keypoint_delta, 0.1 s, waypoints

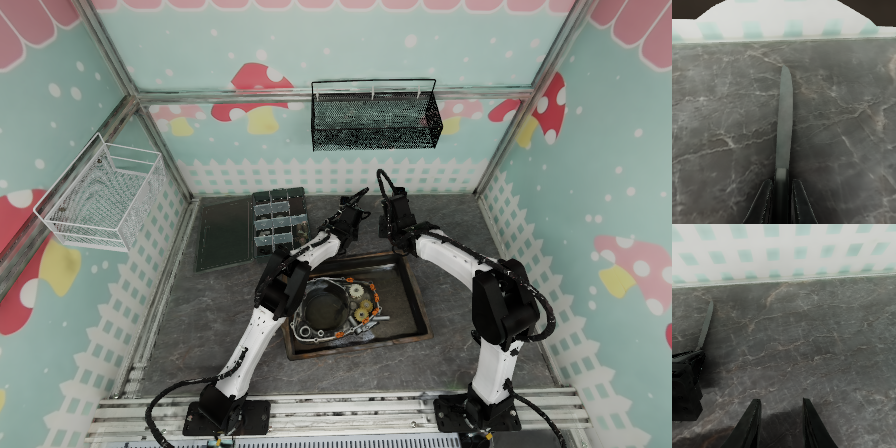R 189 744 594, 5 66 75, 100 -1 -6, 28. L 39 872 676, 5 67 74, 100 1 -7, 11. Camera 886, 1 79 62, 100 -1 0

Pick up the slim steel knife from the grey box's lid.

R501500501502501499493501500 L499501499514502497482502499
